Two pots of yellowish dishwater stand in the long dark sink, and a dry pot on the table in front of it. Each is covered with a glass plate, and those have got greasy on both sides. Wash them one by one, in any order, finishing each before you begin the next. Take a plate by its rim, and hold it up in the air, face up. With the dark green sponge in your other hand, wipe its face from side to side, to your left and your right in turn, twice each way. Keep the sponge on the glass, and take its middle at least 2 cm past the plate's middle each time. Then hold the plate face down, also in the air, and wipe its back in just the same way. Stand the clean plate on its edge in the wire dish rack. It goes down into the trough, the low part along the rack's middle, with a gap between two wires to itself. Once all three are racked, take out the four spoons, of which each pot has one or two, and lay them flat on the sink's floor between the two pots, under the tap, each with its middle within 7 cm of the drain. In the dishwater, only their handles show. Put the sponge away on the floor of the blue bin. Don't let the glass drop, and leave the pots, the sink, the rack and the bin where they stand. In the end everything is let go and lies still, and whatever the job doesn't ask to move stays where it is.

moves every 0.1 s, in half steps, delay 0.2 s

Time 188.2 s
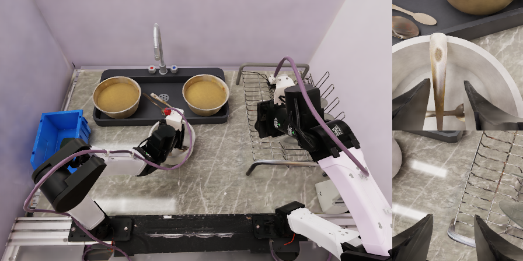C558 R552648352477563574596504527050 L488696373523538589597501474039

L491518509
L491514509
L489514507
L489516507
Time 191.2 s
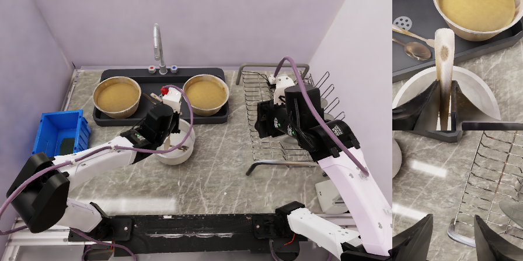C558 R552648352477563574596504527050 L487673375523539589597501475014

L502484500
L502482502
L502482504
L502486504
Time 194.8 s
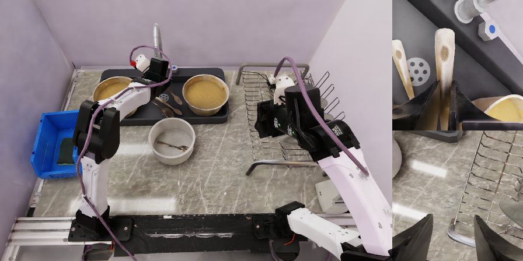C558 R552648352477563574596504527050 L467690430479559578569452555014

L482588498475474511490
L481580494477480511490
L482578484475486509490
L485572480477492507490
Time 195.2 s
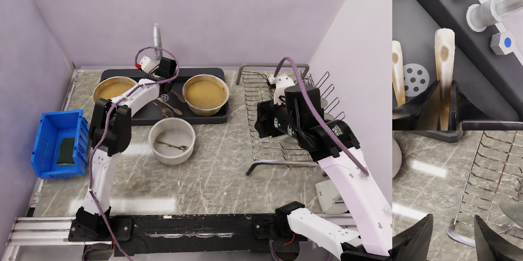C558 R552648352477563574596504527050 L467697433468563571562457566014

L487566479478494505490
L487566479478496505490
L488566481478498503490
L488566481478498503490
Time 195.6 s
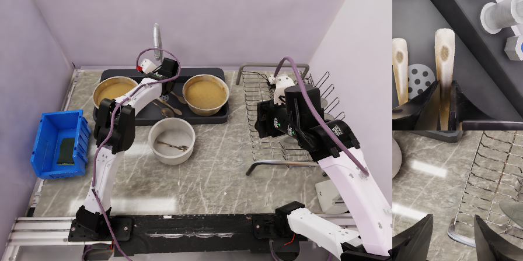C558 R552648352477563574596504527050 L466702433465566566559460570014

L488566483478500503490
L490562483480500502490
L490556483482500502490
L490552481484500502490
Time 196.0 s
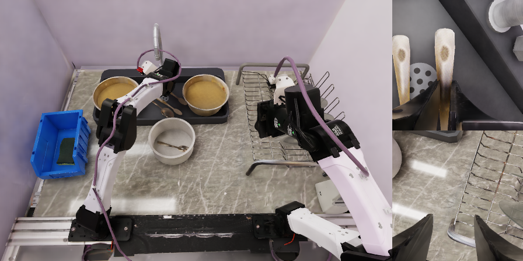C558 R552648352477563574596504527050 L466704433465568564558462572014

L490546483484500502490
L490546483486502502490
L490546483484502504490
L490544485486502504490
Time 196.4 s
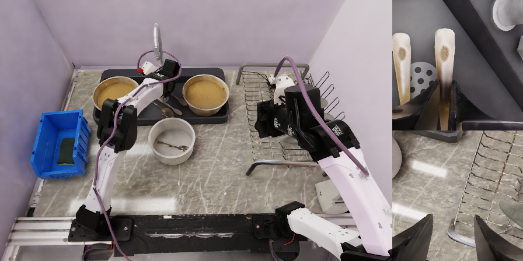C558 R552648352477563574596504527050 L466706433465569563558463573014

L488538485488500503490
L489524491492500503490
L491506495
L494500499
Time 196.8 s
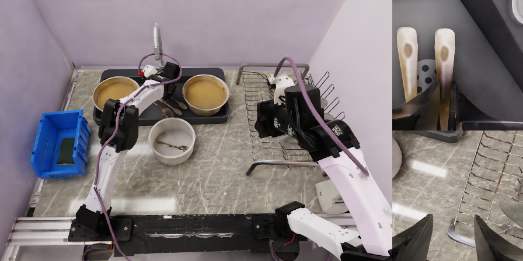C558 R552648352477563574596504527050 L466711431465572560559467574014

hold
hold
hold
L500500498500500500514
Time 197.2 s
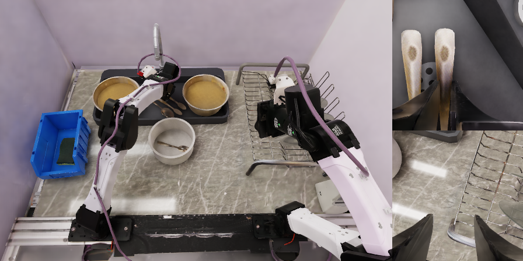C558 R552648352477563574596504527050 L465711431464573559558468575014

L500498498500500500512
L502496500500500500510
L502494502
L502494502
L500494502
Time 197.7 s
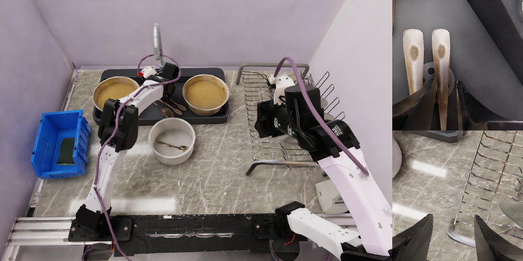C558 R552648352477563574596504527050 L465712431464573558558469575026

L500466502511500505500
L500436502519500510500
L502410486529494507500
L503386471536488502500
